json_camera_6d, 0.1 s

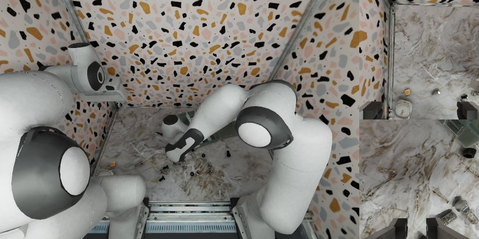R -48 183 895, -2 65 76, 90 35 -27, 20. L -345 -71 723, -1 65 76, 100 -2 3, 78. Camera 894, 1 -65 -76
{"right": {"position": [-0.048, 0.183, 0.895], "rotation": [0.442, -0.678, 0.587, 0.897, 0.351, -0.270], "gripper": 0.020}, "left": {"position": [-0.345, -0.071, 0.723], "rotation": [-0.032, -0.761, 0.648, 0.999, -0.018, 0.028], "gripper": 0.078}}

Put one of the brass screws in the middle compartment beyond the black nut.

{"right": {"position": [-0.048, 0.182, 0.899], "rotation": [0.439, -0.683, 0.584, 0.899, 0.342, -0.275], "gripper": 0.020}, "left": {"position": [-0.345, -0.071, 0.723], "rotation": [-0.031, -0.760, 0.650, 0.999, -0.018, 0.027], "gripper": 0.078}}
